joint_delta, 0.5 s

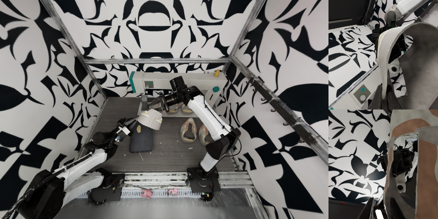R joints 27 98 109 -59 -66 99, 279 2 383, -16 94 -31, -78 -31 -55, 22. L joints -25 64 24 72 33 30, 244 79 344, 41 -82 40, -48 -56 -67, 5. Camera -71 -41 802, 62 -5 -78, -7 -100 1

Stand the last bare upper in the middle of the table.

R524491463559528563499 L500500500500500500495
